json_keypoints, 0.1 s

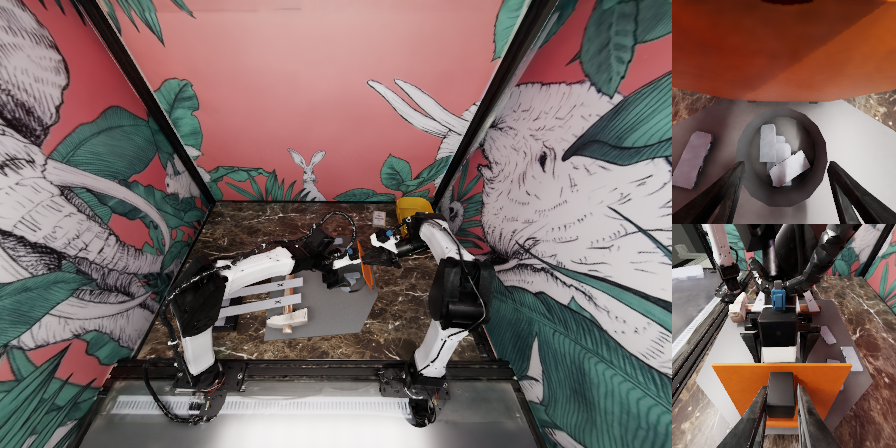R 317 -171 186, -10 89 -45, 99 12 0, 24. L 304 -96 102, 8 -68 -73, -99 -13 1, 79. Camera -43 -67 796, 64 1 -77, 3 -100 1
{"right": {"points": [329.1, -277.5, 240.3, 294.8, -173.7, 186.1, 338.5, -168.6, 186.1]}, "left": {"points": [294.0, -14.3, 188.8, 255.0, -102.7, 102.1, 353.2, -89.3, 100.9]}}

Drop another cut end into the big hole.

{"right": {"points": [329.1, -277.6, 240.4, 301.7, -173.1, 186.2, 331.7, -169.6, 186.1]}, "left": {"points": [296.1, -12.4, 187.7, 256.9, -98.8, 99.6, 353.4, -86.1, 97.9]}}
